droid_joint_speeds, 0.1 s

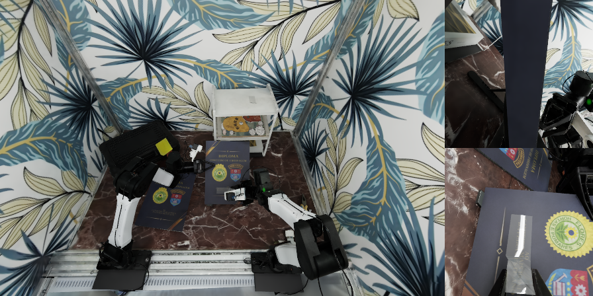R joints 15 76 32 -6 -33 -83, 278 -132 93, 37 68 -64, 80 11 59, 27. L joints -24 131 62 69 59 -53, 401 -27 119, 14 -99 1, -59 -8 81, 17. Camera -116 -67 895, 63 -1 -78, 2 -100 3

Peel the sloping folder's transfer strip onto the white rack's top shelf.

[0.01, 0.00, -0.01, 0.02, 0.01, 0.01, 0.77, 0.00, 0.00, 0.00, 0.00, 0.00, 0.00, 0.97]
